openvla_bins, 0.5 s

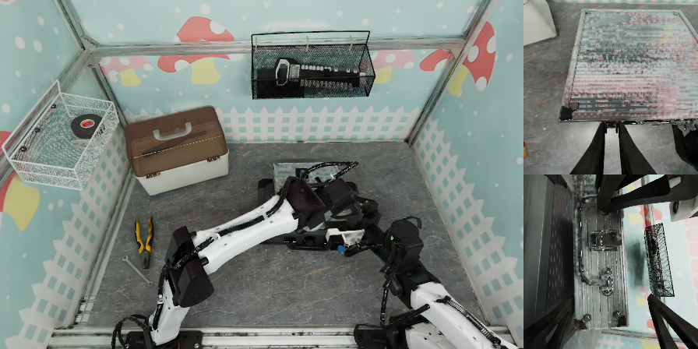R 226 99 804, -52 -55 65, 5 -78 -62, 91. L 99 108 785, 0 11 99, 100 -1 1, 14. Camera 883, -1 -62 -78

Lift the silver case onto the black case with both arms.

155 143 99 129 126 128 255 129 134 131 136 129 128 0
